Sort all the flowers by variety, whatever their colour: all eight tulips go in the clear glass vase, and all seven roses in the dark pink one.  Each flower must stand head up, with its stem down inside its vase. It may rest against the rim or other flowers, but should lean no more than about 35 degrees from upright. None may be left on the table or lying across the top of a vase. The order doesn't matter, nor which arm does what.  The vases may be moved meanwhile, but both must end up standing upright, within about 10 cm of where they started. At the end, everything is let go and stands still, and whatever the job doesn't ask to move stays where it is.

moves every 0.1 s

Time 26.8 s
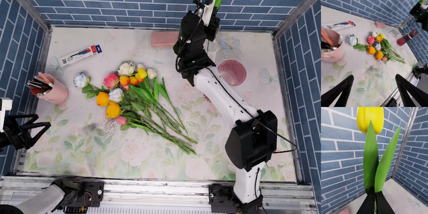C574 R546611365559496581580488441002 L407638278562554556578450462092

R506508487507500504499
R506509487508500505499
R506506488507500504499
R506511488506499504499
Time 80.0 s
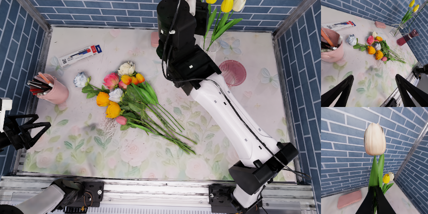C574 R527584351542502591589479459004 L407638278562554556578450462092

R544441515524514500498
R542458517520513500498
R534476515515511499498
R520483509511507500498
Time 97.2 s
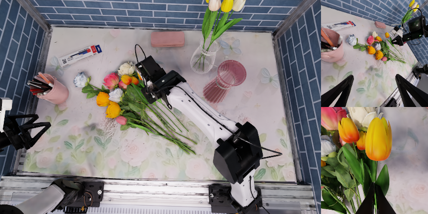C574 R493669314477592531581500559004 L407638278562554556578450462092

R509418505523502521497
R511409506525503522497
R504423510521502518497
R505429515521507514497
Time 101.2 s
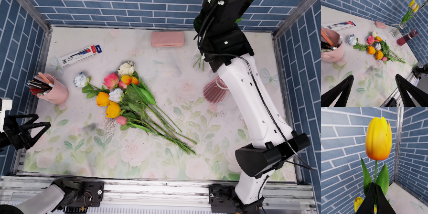C574 R555579360559498580580511441004 L407638278562554556578450462092

R506480497506501502498
R505480496506500502498
R505481496506500502498
R505482495505500501498
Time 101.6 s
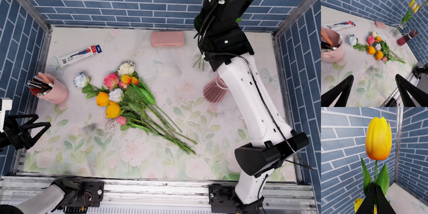C574 R556578360560497580580512441004 L407638278562554556578450462092

R505483495505500501498
R504484495504500501498
R503486495504500501498
R502488495
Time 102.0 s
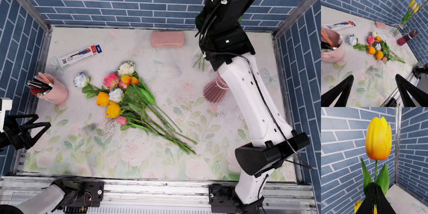C574 R556576360560495580580514441004 L407638278562554556578450462092

R502490496
R502492496
R502493496
R502494496
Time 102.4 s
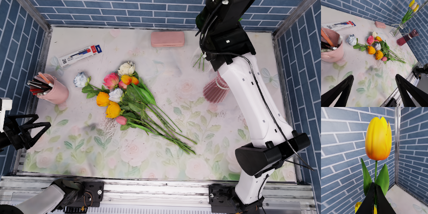C574 R556575360560495580580515441004 L407638278562554556578450462092

R502495497
R501498498
R500502500
R499504502
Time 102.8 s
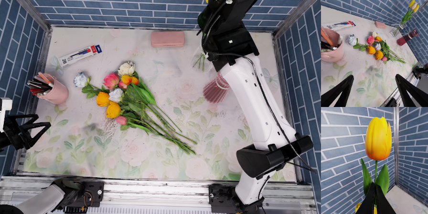C574 R557573359560494580579516441004 L407638278562554556578450462092

R499505502
R499505502
R499505502
R499505502
R499504502
R499504502
R499504502
R499504502
R499513502
R499521502
R498535501
R499537499
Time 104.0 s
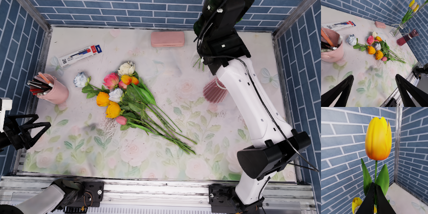C574 R556585361560497580580511441004 L407638278562554556578450462092

R501520495503500502498
R500513493506500503498
R500511491508500504498
R500508491508500504498
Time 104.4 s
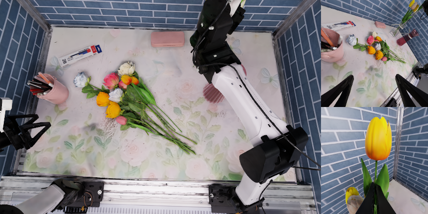C574 R556596360560498580580509441004 L407638278562554556578450462092

R497516492506500503498
R496521492506500503498
R497517492506500503498
R497520492505500503498
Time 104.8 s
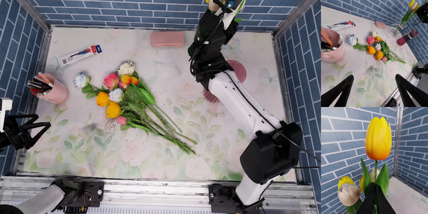C574 R556605359560497580580510440004 L407638278562554556578450462092

R495521492506500504498
R494518493505500503498
R492525493505500503498
R490530493505500503498
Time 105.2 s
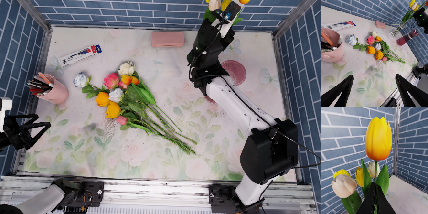C574 R557611358560496580579512440004 L407638278562554556578450462092

R490530495503500502498
R490533497
R490533498
R490535498
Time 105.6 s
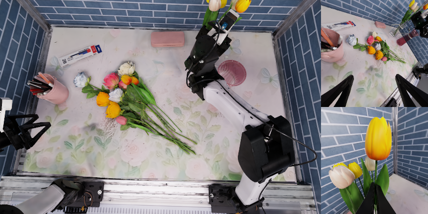C574 R556617356561494579579515441004 L407638278562554556578450462092

R490533499
R491523500499499500526
R492516499500499501526
R493514499500499501518
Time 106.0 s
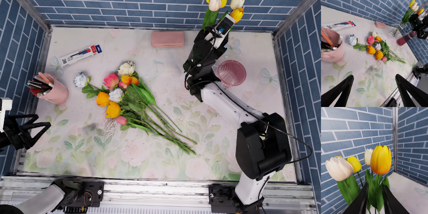C574 R555620356561494579579516441028 L407638278562554556578450462092

R493515499
R493516499
R493516500
R485513488
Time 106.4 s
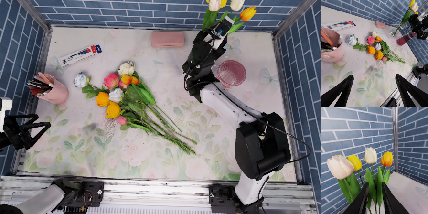C574 R554622356560494580579516441028 L407638278562554556578450462092

R478508476
R474501465
R483489472
R487477471500499502500
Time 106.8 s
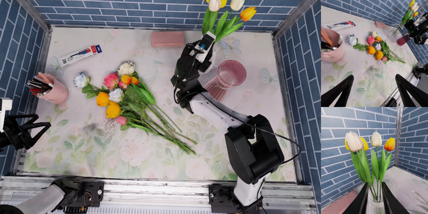C574 R544630348557497582582510443028 L407638278562554556578450462092

R488470468499498502500
R486472464496496501500
R480480464491492500500
R477490467485488498500
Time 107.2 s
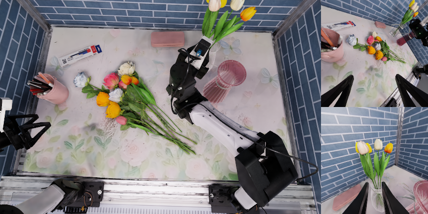C574 R537624338552502585585509448028 L407638278562554556578450462092

R480498471481486496500
R481502474479484496500
R481505475478483495500
R480507475477482495500
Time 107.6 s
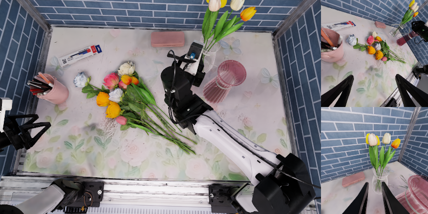C574 R530625331539517590592497461028 L407638278562554556578450462092

R479505476477482496500
R478500476478482497500
R479495476479482498500
R480494475479482498500
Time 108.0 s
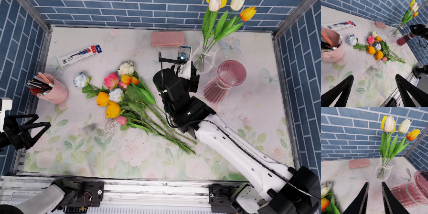C574 R522630325525536590597485480028 L407638278562554556578450462092

R481494474479482498500
R481495474479482499500
R481496473479482499500
R481496472479482498500
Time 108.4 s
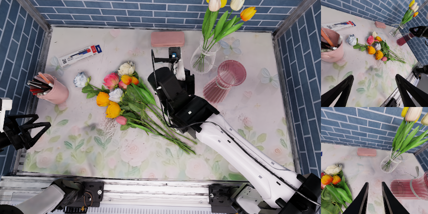C574 R516632319511554583598481499028 L407638278562554556578450462092

R481496472479481498500
R481499472479481497500
R482504473478480496500
R482509473477480494500
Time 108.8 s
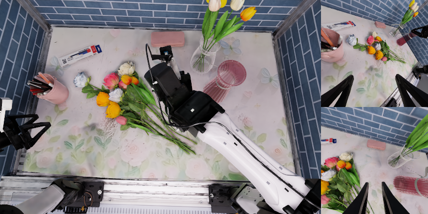C574 R509630313498568573597483519028 L407638278562554556578450462092

R482512473476479494500
R482512471476479494500
R483511470476479494500
R483509470476479494500
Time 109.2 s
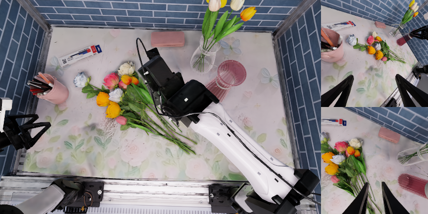C574 R503634308489582556591486539028 L407638278562554556578450462092

R485508470477480494500
R488508471479482495500
R492507472482484495500
R497504477487488496500
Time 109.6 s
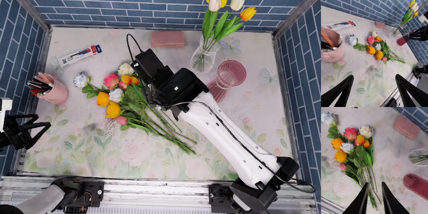C574 R497637303485591539584491554028 L407638278562554556578450462092

R498502481489490497500
R498500483490491498500
R496499485490491498500
R496500485490490498500
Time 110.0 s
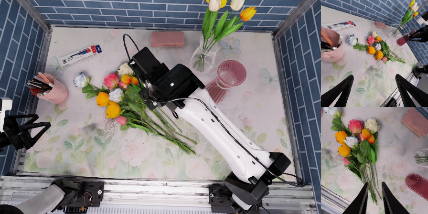C574 R496638300484594531580495560028 L407638278562554556578450462092

R496501485490490498500
R498501485491491498500
R500499487493494498500
R502498489495495498500
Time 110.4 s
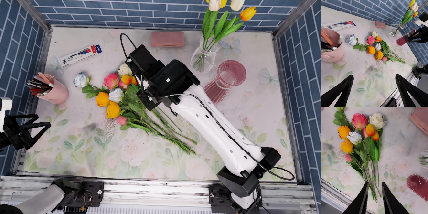C574 R494639298483596524577497564028 L407638278562554556578450462092

R502497490496496499500
R502496492497497499500
R501496493497497500500
R501497495
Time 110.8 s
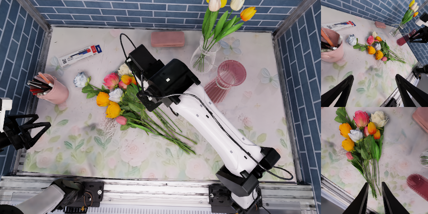C574 R495638297483596522575498566028 L407638278562554556578450462092

R501499496
R501500497
hold
hold
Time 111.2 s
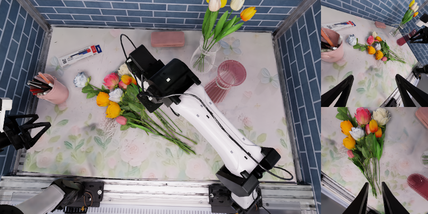C574 R495638296483597520575499567028 L407638278562554556578450462092

hold
hold
R494511509501501500487
R489523516501500500487
R484534523501500500493
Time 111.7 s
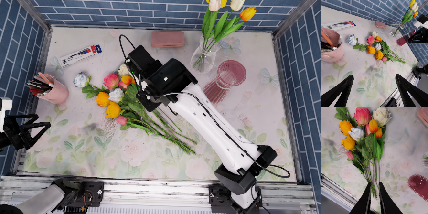C574 R493641297484597519574499567016 L407638278562554556578450462092

R487528520
R486527522
R485525524503501503500
R483529528504501503500
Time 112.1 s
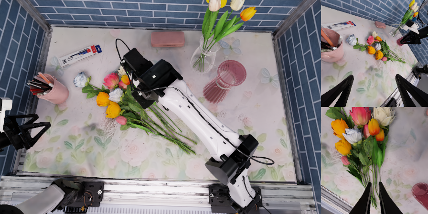C574 R489651302484597519574499567016 L407638278562554556578450462092

R487523522503501503500
R487524524503501503500
R486524526503501503500
R484529530504502503500
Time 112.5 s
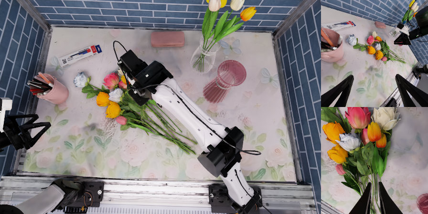C574 R484660307483597520574499568016 L407638278562554556578450462092

R487537527503502502500
R492537521
R495531518
R497527515
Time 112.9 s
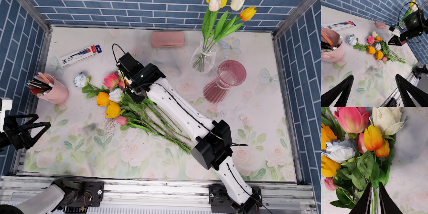C574 R480670312482596521574499568016 L407638278562554556578450462092

R499526513
R501522511
R502521509
R503519509
